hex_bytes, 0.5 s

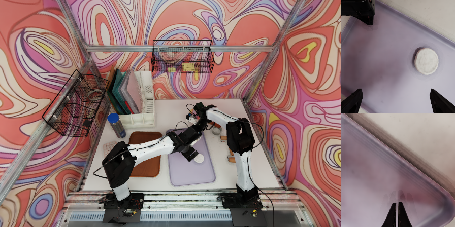R 166 844 527, -22 97 -1, 74 18 65, 5. L 96 766 376, 32 88 34, 60 9 -80, 92. Camera 870, 0 77 64, 100 1 0

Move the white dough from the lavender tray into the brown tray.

7E58258B380780C806F408FF9F68906FD6F9907000
